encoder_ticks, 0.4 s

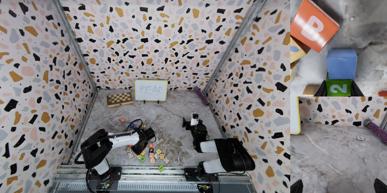R joints 4 86 11 60 4 -3, 356 -296 99, 97 -2 -25, 0 -100 8, 94. L joints -56 93 51 -48 0 -106, 143 90 19, -1 0 -100, 76 -65 -1, 28. Camera -106 64 883, 66 -1 -75, 1 -100 2
2089,3021,2172,2731,2097,2015,94,1409,3106,2633,1500,2047,843,28

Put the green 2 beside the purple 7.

2089,3021,2172,2731,2097,2015,94,1413,3068,2730,1365,2048,879,18
